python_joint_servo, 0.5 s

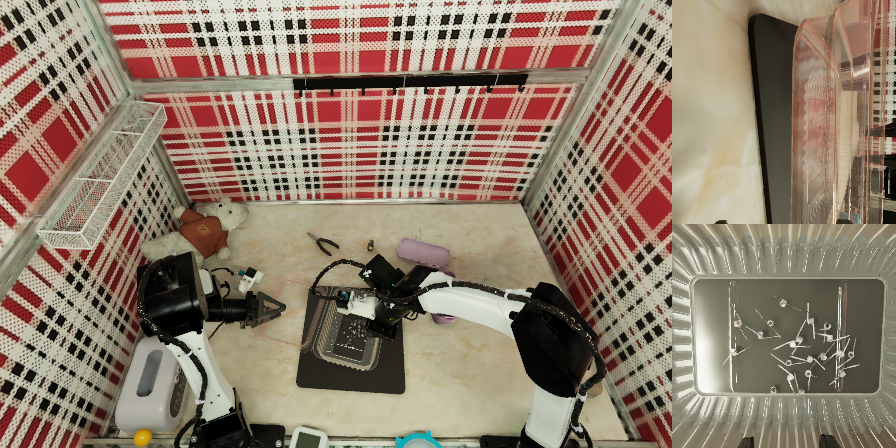R joints 49 107 74 -40 -9 -27, 245 20 73, 6 32 -95, 97 -22 -1, 31. L joints 23 116 54 -47 65 31, 295 261 48, 21 -90 -38, -9 -41 91, 48. Camera -148 64 899, 66 5 -75, 5 -100 -3
right.servo_j([0.847, 1.872, 1.291, -0.699, -0.165, -0.467])
right.gripper.move(0.031)
left.servo_j([0.396, 2.025, 0.944, -0.825, 1.140, 0.547])
left.gripper.move(0.048)

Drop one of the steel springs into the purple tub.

right.servo_j([0.927, 1.958, 1.523, -0.910, -0.044, -0.078])
right.gripper.move(0.017)
left.servo_j([0.396, 2.025, 0.943, -0.825, 1.140, 0.546])
